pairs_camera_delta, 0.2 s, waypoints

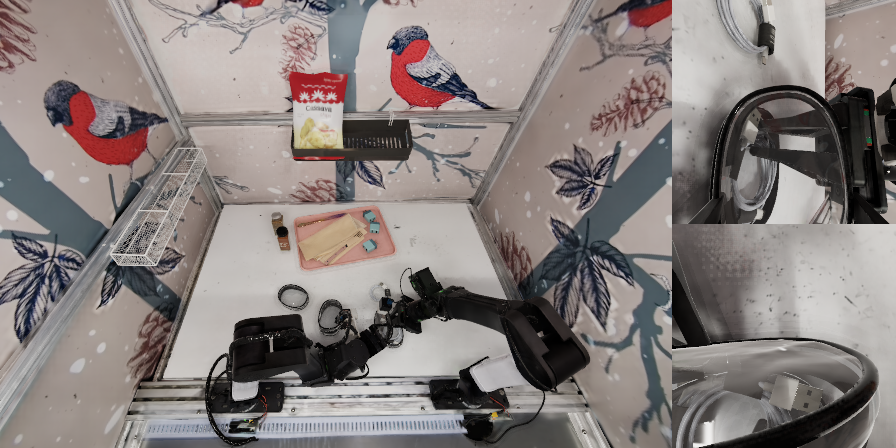R 179 313 870, -58 51 63, 8 -74 67, 15. L 136 321 812, 71 -26 65, 39 -63 -67, 71. Camera 887, -1 -65 -76

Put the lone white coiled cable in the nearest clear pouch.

R: position x=+0 y=-4 z=-7 rotation rx=+0.6 ry=-0.3 rz=+0.2 grip=-1 | L: position x=+0 y=+1 z=+0 rotation rx=-0.1 ry=+0.0 rz=+0.2 grip=-5
